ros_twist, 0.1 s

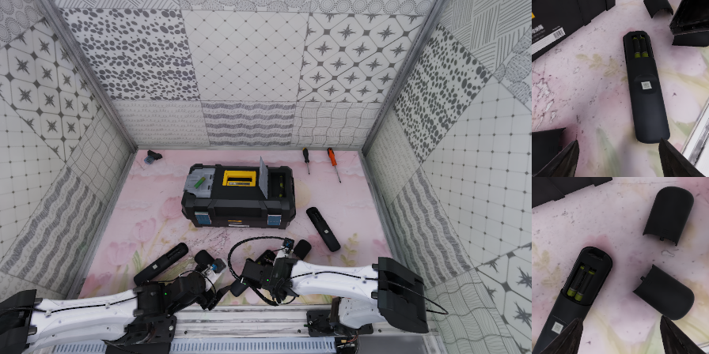R 142 -117 75, 43 -7 -90, -34 -94 -9, 69. L 126 71 66, 46 -57 -68, -78 -62 -1, 69. Camera -86 -51 896, 60 -4 -80, -3 -100 2

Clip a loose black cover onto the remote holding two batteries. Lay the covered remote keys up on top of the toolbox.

right_twist: {linear: {x: -0.010, y: -0.038, z: -0.004}, angular: {x: -0.05, y: -0.09, z: 0.48}}
right_gripper: {position: 0.070}
left_twist: {linear: {x: -0.063, y: -0.116, z: -0.046}, angular: {x: -0.01, y: -0.06, z: -0.04}}
left_gripper: {position: 0.070}
